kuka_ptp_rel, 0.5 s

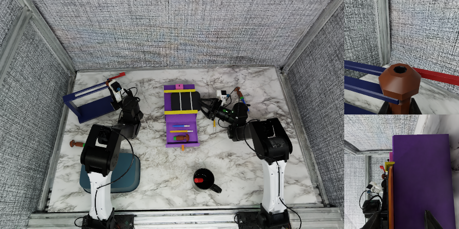R joints 9 139 66 72 -51 91, 500 -93 67, 49 87 -3, -3 -1 -100, 48. L joints -13 132 70 62 -53 -1, 555 312 127, 77 64 0, 64 -77 1, 21. Camera 32 49 914, 44 -1 -90, -2 -100 0

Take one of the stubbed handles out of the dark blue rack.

R: PTP_REL {A1 -1.60, A2 -10.91, A3 -3.03, A4 -8.42, A5 -1.83, A6 -1.16}
R: GRIP(48.9)
L: PTP_REL {A1 -3.20, A2 3.28, A3 6.56, A4 -3.36, A5 -3.25, A6 -0.10}
L: GRIP(0.0)
